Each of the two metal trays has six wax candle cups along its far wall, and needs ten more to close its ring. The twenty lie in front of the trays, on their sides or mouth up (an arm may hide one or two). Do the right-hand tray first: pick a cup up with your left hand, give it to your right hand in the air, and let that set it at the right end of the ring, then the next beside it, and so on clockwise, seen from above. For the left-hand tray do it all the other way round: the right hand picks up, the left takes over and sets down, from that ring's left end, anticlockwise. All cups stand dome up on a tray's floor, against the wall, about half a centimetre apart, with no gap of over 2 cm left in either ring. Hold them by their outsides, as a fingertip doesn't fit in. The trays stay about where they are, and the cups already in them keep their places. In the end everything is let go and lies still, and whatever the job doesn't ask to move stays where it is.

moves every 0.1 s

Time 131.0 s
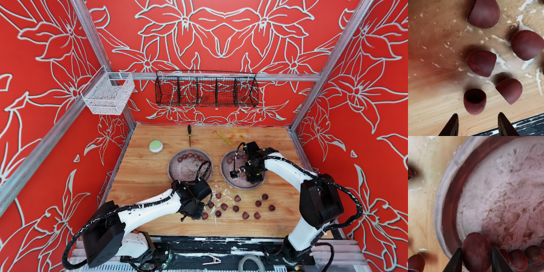C548 R559701354496599511486489598029 L490702313512599509595492470043

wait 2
R501504499 L500502501496502502500
R501507499498500499500 L500505501493504505500
R501514499495500499500 L501513500490504507500
R501518500494500498500 L498521498488504509500
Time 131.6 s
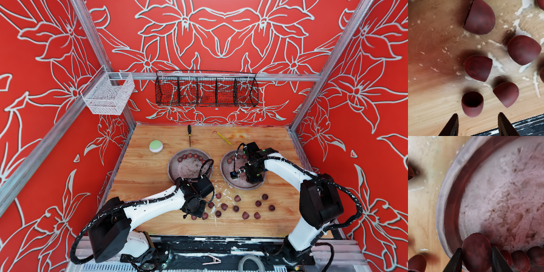C548 R560702353497600509486490599029 L491702314508600506595494469043

R500520500494500498500 L496521495489503508500
R499520501494500498500 L496517495491503506500
R499517502495500498500 L497514495493502504500
R499516503495500499500 L498513496493502504500
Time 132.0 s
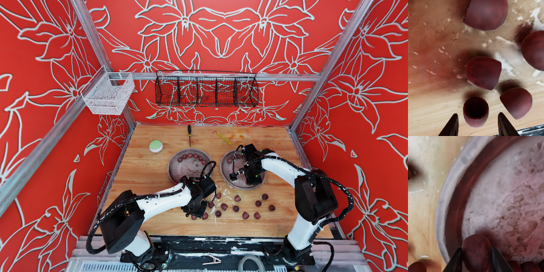C548 R560707352499600504486496599029 L490707314502600500595498468043

R499513503496500499500 L498513496493501504500
R498512504497500499500 L498513496493501504500
R498511505497500499500 L497513496494501504500
R498512505497500499500 L496513495494501504500
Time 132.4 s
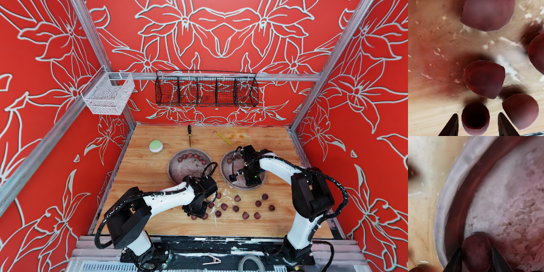C548 R560709352500600501486499599029 L491709314499600497595500468043

R498510506 L497511496494501503500
R498506505 L498508496495501502500
R498505505 L498506496495501501500
R498504505 L497506496496501501500
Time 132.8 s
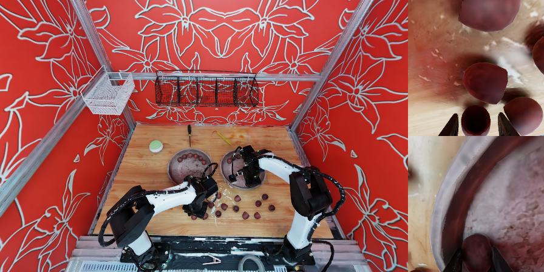C548 R560711352501600500486501599029 L490710314497600496595501468043

R498505505 L497506496496501501500
R498504505 L497506496496501502500
R498504504 L497505496496501502500
R499503503 L497504496497501501500
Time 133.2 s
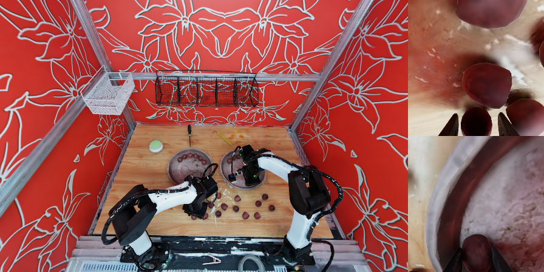C548 R560711353501600499486501599029 L490711314496600494595501467043

R499503502 L498501498
R499503502
R499503502
R499503502
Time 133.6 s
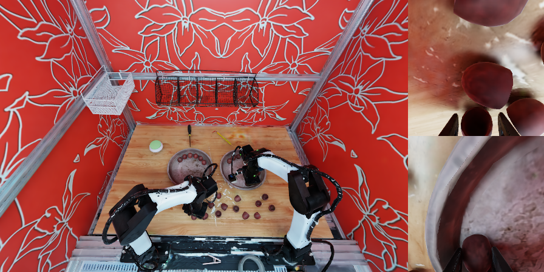C548 R560711353501600498486502599028 L490711313497600493594501467043

R499503501
R500500500 L499500499500500501481
R501497499502500501500 L499500499500500501481
R501497499502500501514 L499500499500500500489
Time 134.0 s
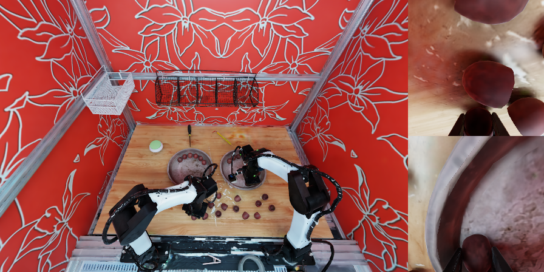C548 R560711353501600498486502599028 L490711313496600492594501467029

R501497499502500501509 L500500500500500500495
R501497498502500501505 L500500500500500500495
R502497496 L500500500500500500495
R501496496 L500500500500500500505
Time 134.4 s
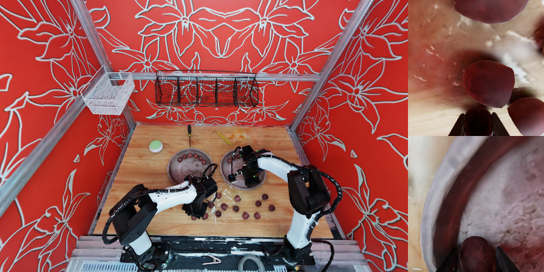C548 R560712353501600500486500599038 L490711313496600492594501467029

R501494498
R501494498
R501495498
R501496498 L500498500501500499500
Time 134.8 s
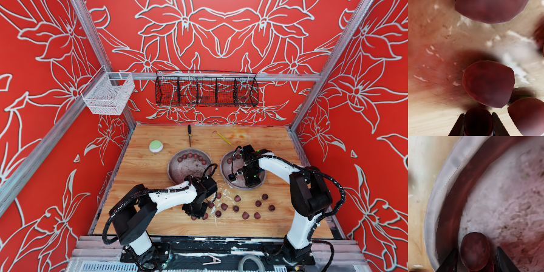C548 R560710353500600501486499599038 L490711313496600492594501467029

R501488498502500501500 L500488500504500496500
R501479499505500502500 L501478500507500492500
R500471499510499504506 L501469501509499489500
R499468500512498505506 L501466501509499488500
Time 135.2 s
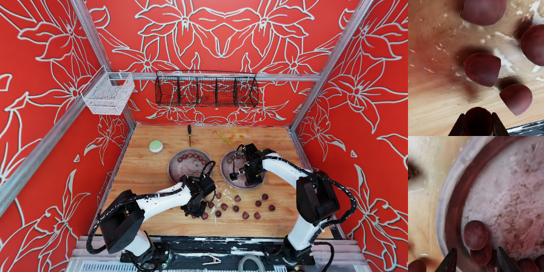C548 R560705353498600506486494599040 L490706313503600498594497467029

R497477497513497504511 L501473500505497491500
R494485498513495504508 L499479499500496494500
R489490494513493504505 L502480502493491496500
R483490491515491503500 L507473506489488495500
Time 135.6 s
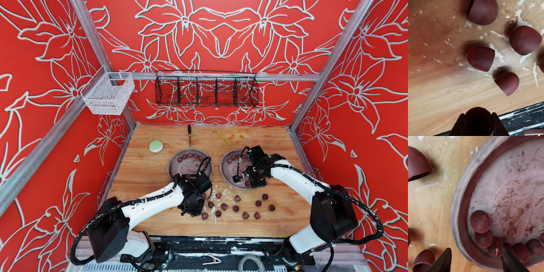C548 R561699349494598517483482597051 L489699313509600500595491469029

R475485486518490504500 L514468511487485493500
R471480483519490504500 L516471510485485494500
R475481488517493504500 L512480504486487496500
R474481488516494504500 L513481503485488496500
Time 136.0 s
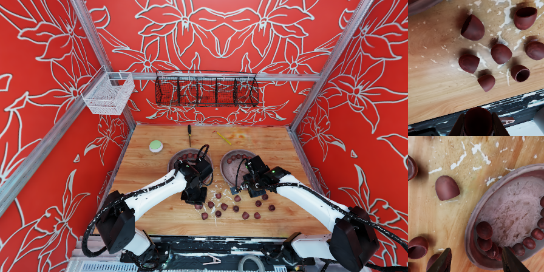C548 R554694340487595530471468590051 L494690319516598491597482484029

R474483486516496504500 L514481504485487496500
R474484484515496504500 L515480507486487496500
R472481484516496505500 L517481508486487496500
R471479485517497505500 L517482507485487496500
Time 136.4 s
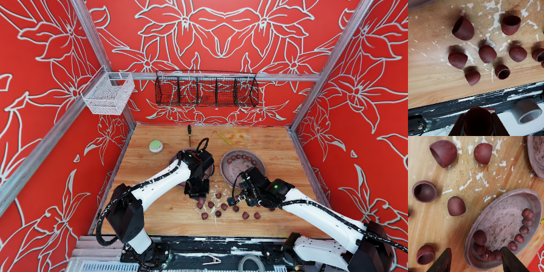C548 R545689330480589541463454581051 L498683322522596480597477499029

R472481486516498505500 L516484506485487496500
R471481486516498506500 L517486506484486496500
R469480486518498507500 L518486506483485495500
R472482490516498506500 L516489505485487496500
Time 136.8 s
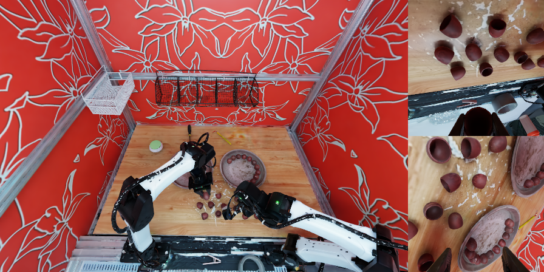C548 R537685322473582551456443569051 L503680326529591471596474514029

R470481492518498508500 L517491505484486495500
R469480495519498509500 L518492503483485495500
R474483497516498508500 L516494503486487496500
R473482500517498509500 L516497502485486496500
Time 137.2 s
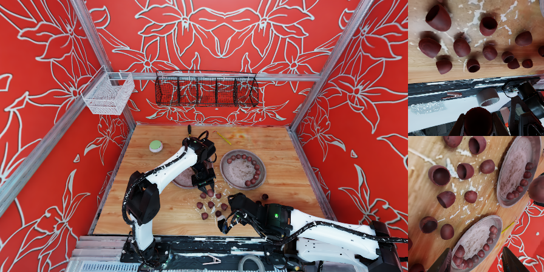C548 R530682317467574559452433557051 L507679327535586464592474528029

R473482503518497510500 L515498501484486495500
R474484501516496509500 L514499501486487495500
R475485505517496510500 L514502501485486495500
R475484508517496510500 L514503501486486495500
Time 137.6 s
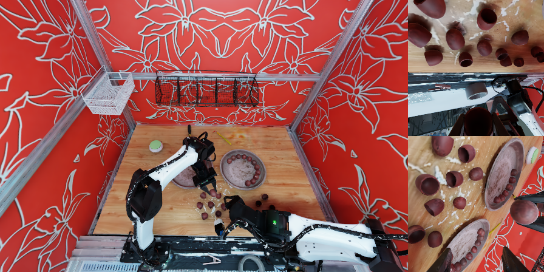C548 R526682316461565565451425545051 L510679327543580458587475542029

R475485507517495510500 L514507501486487495500
R479483506513496509500 L510508501489490496500
R481483507512497509500 L509509501491492497500
R483485507511498509500 L508509500492493497500
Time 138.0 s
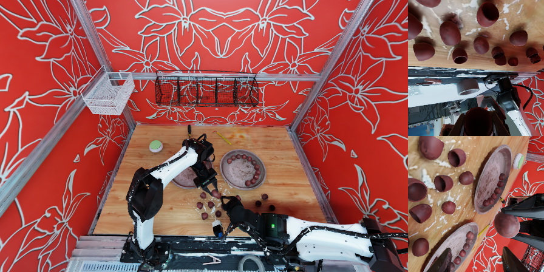C548 R523682317455557569451420535051 L512680327548575455583477551029

R484488506510497508500 L508510500492492497500
R484488506510497508500 L507511500491492497500
R484486506509498508500 L507509501492493497500
R486486505507499508500 L507505502495495497500
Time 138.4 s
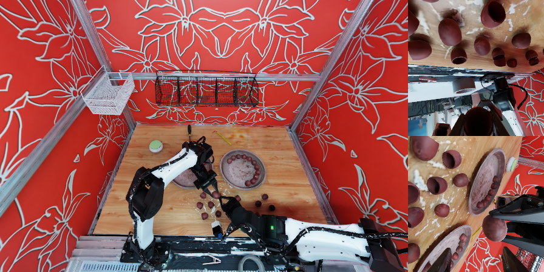C548 R521682318451552570451417527051 L512683326551572454580479556029

R488487505505500507500 L506504502496496497500
R490489504504501507500 L505504501496497498500
R492491504503501506500 L504503501496497498500
R493492504503501505500 L503503501497498499500
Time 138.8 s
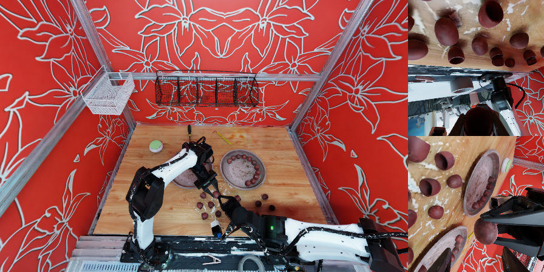C548 R519680318449549571453415525051 L513683327553571454579479557029

R494493503502501504500 L503503501497498499500
R495495502502501503500 L502503500497498499500
R497496501501501503500 L501503500
R498497500
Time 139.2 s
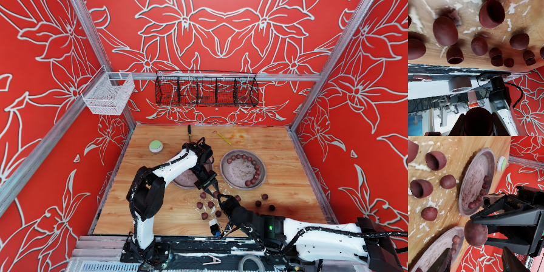C548 R518679319449546572456414524051 L514684327554570453578480559029

hold
hold
hold
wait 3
R498505506499502498500
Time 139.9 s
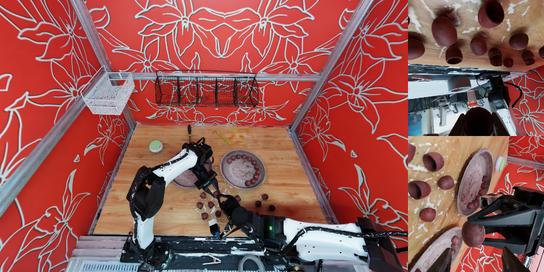C548 R518679319448546572456413524051 L514684327555569453577479560029

R496507510499503496500
R494507512499504496500
R493500514499504498500
R493494514500504500500
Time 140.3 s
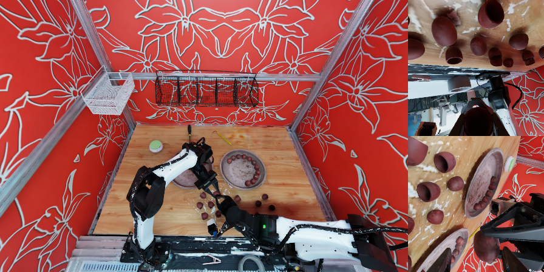C548 R517684321453550572451417526051 L514684327555569453577479560029

R494493514500504500500
R494496512500503500500
R495496512500503499490
R495497512500503499490
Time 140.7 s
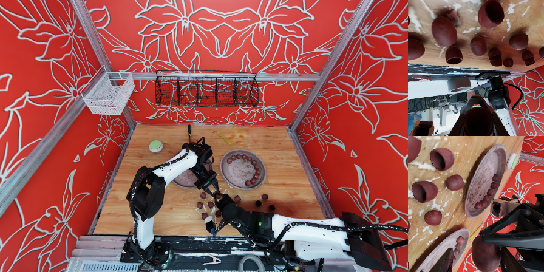C548 R515684323455552573450418528045 L514684327555569453577479560029

R495495511500503500494
R497496509
R498495507
R499494506
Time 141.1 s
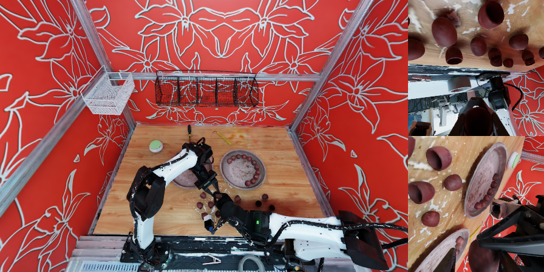C548 R515685324456552573450418528042 L514684327555569453578479560029

R498494506
R498494506
R499495505
R500498502
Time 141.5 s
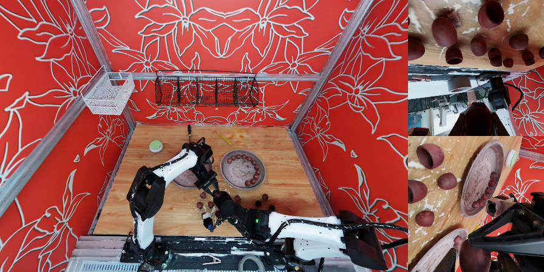C548 R514683325457551574451417529042 L514684327555569453578479560029

hold
hold
R500501500500500500481
R500500500500500500481
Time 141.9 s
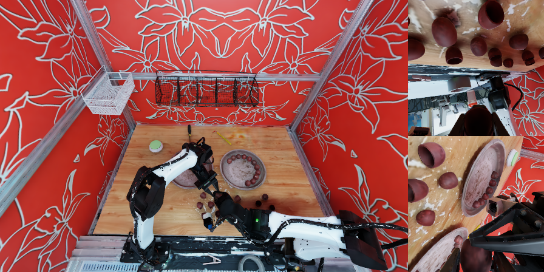C548 R514683325457552574451418529031 L514684327555569453577479560029

R500500500500500500490
R500499500500500501495
R499499500500500501495
R500499500500500501495
R500499500500500501505 L500499499500500500524
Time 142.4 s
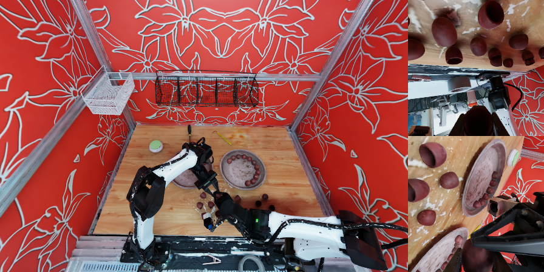C548 R514683325457552574451418529029 L514684327555569453577479560033

L500499499500500500524
L500499499500500500515
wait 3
L500500500
hold
R502497496500498501500 L497503505500499501500
R504495493501497502500 L495506509499497501500
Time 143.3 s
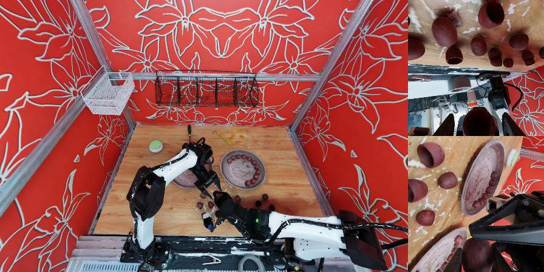C548 R514683325457551574452417529029 L513684327555569453577480560051

R506493490500497503500 L493507512498496502500
R507495488500497502500 L492509515498495502500
R507496491496500501500 L494508511498496503500
R507499493492503499500 L497506509499498503500
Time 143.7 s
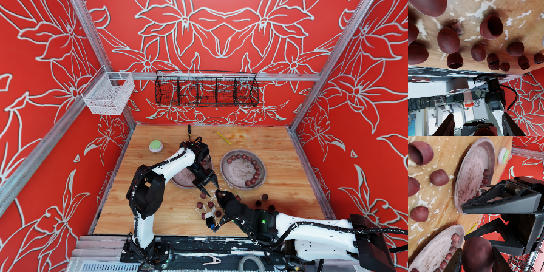C548 R516679324454549575457415529029 L511685330556569454575481563051

R513503501487507497500 L498501506500498503500
R517501509483511498500 L499499506501498504500
R525507517480513498500 L496496508504497506495
R531516520478514497500 L494494510506496508495
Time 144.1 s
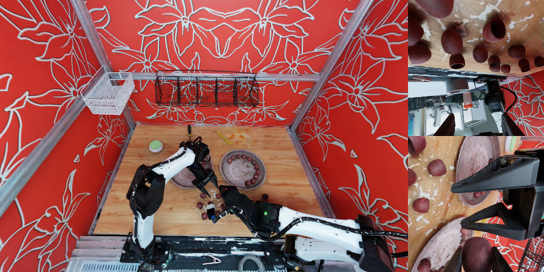C548 R521676330462557573464418545029 L511685330554571455575484565049

R534525520477513496500 L489496512508495510500
R533528519476512496500 L486497513510495510500
R523523510481507497500 L488496512510496508500
R520521510481506498500 L486500513510496508500
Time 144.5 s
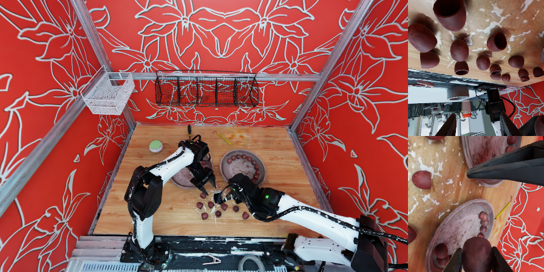C548 R532681338475570567472428564029 L508685332549577460574487566047

R521521512481507498500 L484507514511495510500
R517518510483506498500 L486508513510495508500
R520520511482507499500 L486510514511495509500
R521522511480508499500 L487511517512495509500
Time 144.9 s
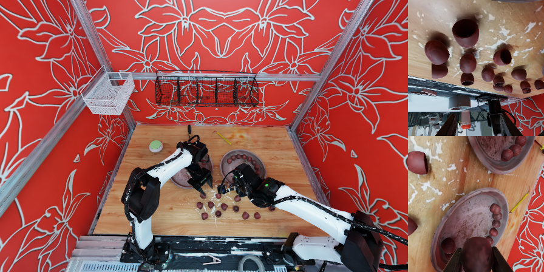C548 R538684344480577560479437574029 L504688332544583465573490568047

R523524514478511500500 L487514517513494510500
R523526513477512500500 L488516517513494510500
R518526506476512500500 L490516516514494510500
R516525503475512500500 L493514517514495509500
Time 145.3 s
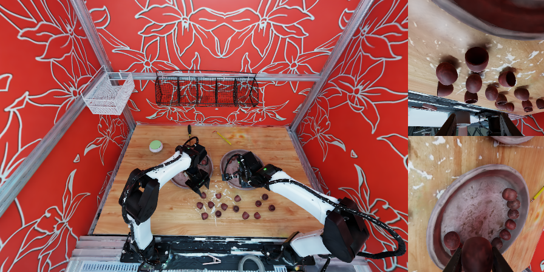C548 R546690353489588547494453588029 L499694334536590473570493571047

R509519496480507500500 L496508515512496506500
R508518493480508500500 L499507514512497506500
R508519490479509500500 L500507513511496506500
R506517491481508500500 L500505511510497505500
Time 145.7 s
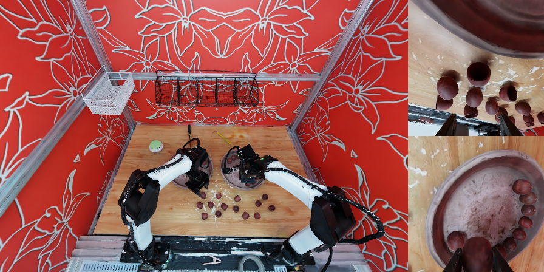C548 R549693356492593536503464593029 L498698335531593479569494572047

R506519489481509500500 L500505511510497504500
R505518486481508500500 L500505512509497503500
R503516488481508500500 L501505511509498503500
R503514487484506500500 L502502511508498502500
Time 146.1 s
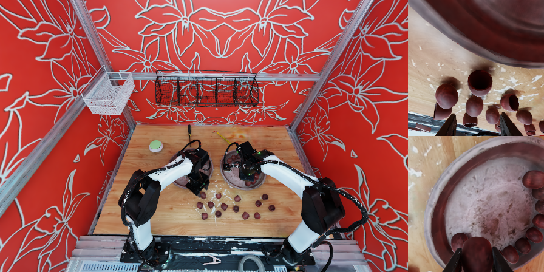C548 R550696358494597525514476596029 L498701335527595482568494573047

R502513486486505500500 L502501510508499501500
R502514484486504500500 L501500510507499501500
R502515486485505499500 L501500509507499501500
R502515487486505499500 L502499509506499500500
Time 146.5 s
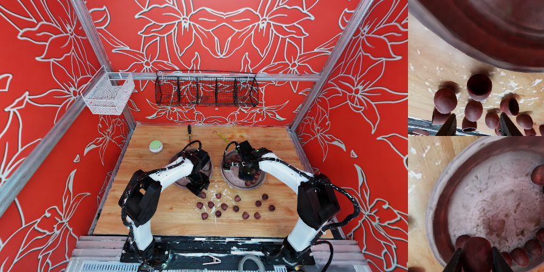C548 R550699357495598519519482597029 L498702336526595484567494574047

R502512486488503499500 L502499508506499500500
R502509485490501500500 L502498508506499500500
R501506486491500500500 L502497508506500500500
R501506487492500500500 L502496508506500500500
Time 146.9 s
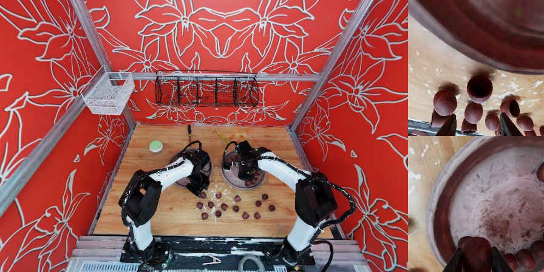C548 R550700357495599516522485596029 L498703336526595485567494574047

R501506487492499499500 L502496509506500500500
R501506488492499499500 L502496508505500500500
R501506489493499499500 L501497506503500500500
R501504492495499499500 L501498503
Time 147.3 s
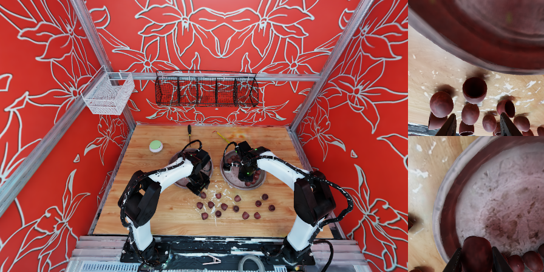C548 R550701355495599511522490597029 L498702337526596488567491574047

R501502495497499500500 L501498502
R500501498 L501498502
L501498501
L502498501
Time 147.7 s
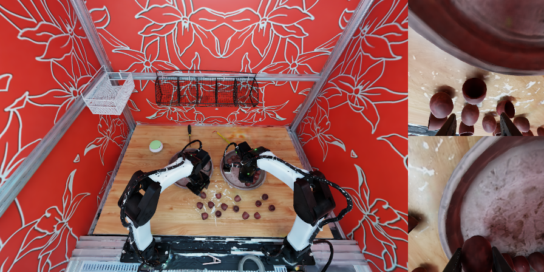C548 R551701354495599509521493597029 L498702337526596488567491574047

L502498501
L501498501
L501498501
hold
hold
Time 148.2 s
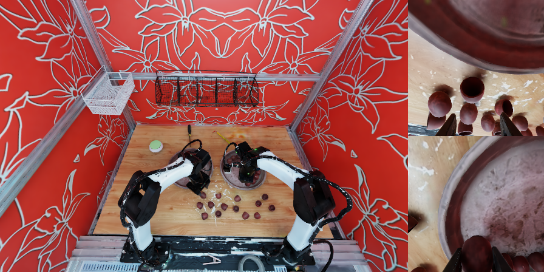C548 R551701354495599509521492597029 L498702338526596489567490573047

hold
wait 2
R501508501498500498500 L499509499497500501500
R501515501496500498500 L498515498496500503500
R502518501496501497500 L498519498495500504500
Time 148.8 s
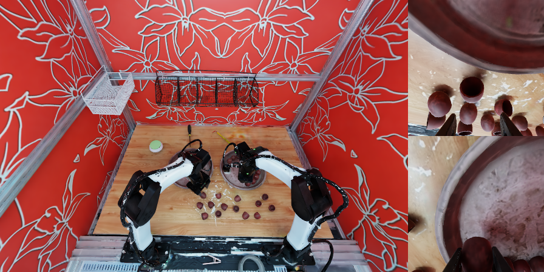C548 R551704354496600506521495598029 L498702338526596489567491573047

R502517499496500497500 L498523498494499504500
R501513500497500498500 L498524498493500504500
R501511501498500498500 L499522499494500504500
R501510501498500498500 L499520499495500504500
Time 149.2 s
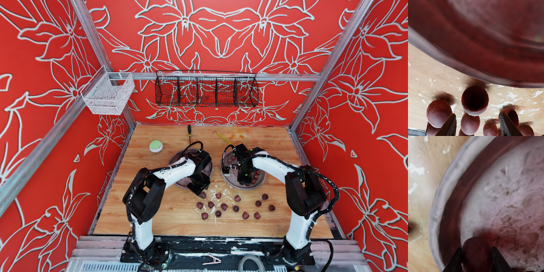C548 R551708354498600502521498598029 L498706338523596485567495574047

R501506501 L499517499496500503500
R501506501499500499500 L498517498495500503500
R501507501499500499500 L499518498495500503500
R501508501498500498500 L498520498495500504500
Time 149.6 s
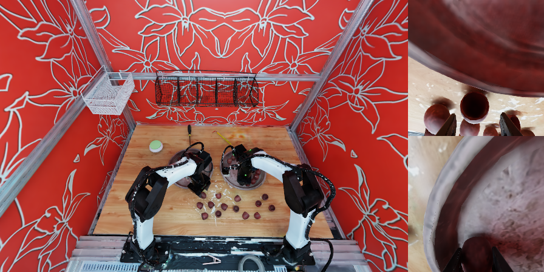C548 R551711354499600500521500598029 L498708338522596483567498574047

R501507500 L498517498495500503500
R501503500 L498514498496500503500
L499511499497500502500
L498511498497500502500
